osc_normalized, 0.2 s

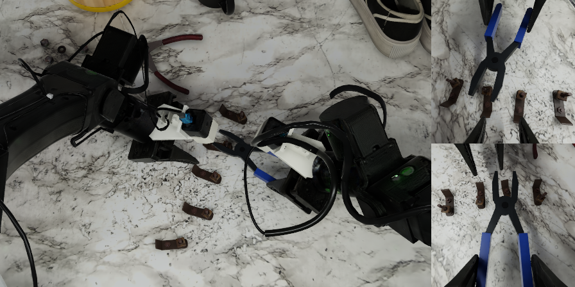R 252 -79 66, 30 57 -77, 89 -45 2, 58. L 291 57 55, -12 -72 -69, -97 22 -7, 36. Camera -1 9 858, 35 2 -94, 1 -100 -1

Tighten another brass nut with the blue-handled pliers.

[-0.220, 0.086, -0.027, 0.046, 0.047, -0.048, -0.20, 0.032, 0.014, 0.000, -0.017, -0.031, -0.088, 0.21]
